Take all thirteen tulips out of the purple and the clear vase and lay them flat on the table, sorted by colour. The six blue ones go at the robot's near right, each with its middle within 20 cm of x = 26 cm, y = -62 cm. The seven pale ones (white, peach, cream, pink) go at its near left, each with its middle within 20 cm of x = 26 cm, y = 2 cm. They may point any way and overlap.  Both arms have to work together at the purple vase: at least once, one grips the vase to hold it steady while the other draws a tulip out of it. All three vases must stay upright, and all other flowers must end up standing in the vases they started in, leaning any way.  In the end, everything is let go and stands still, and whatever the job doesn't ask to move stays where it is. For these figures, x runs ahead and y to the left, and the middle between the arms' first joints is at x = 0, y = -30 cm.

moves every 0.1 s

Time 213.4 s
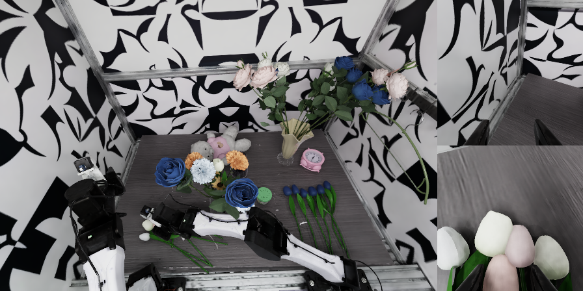C548 R427705323432569524532498595042 L403628337456521587589499545041

hold
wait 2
R507486497500502500500
R513472494
R527456487502508501500
R539439481504513503500
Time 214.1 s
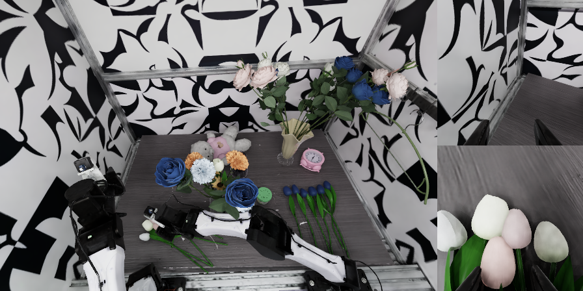C548 R434706322437573526535497594042 L403628337456521587589499545041

R539431481507519507500
R517433486507514511500
R513440487508516513500
R516457491507516511500
R530468488508520508500
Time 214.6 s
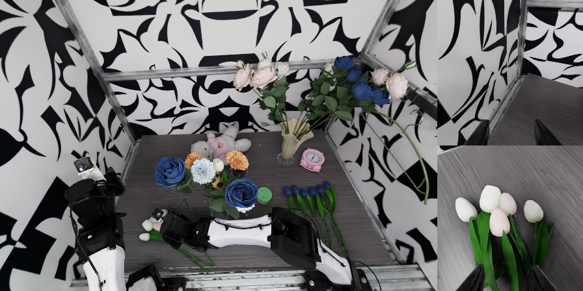C548 R446693316441569540550492586042 L403628337456521587589499545041

R532463486509522509500
R534458484511523511500
R536455484511523512500
R537458489511522513500
R541463494510518513500
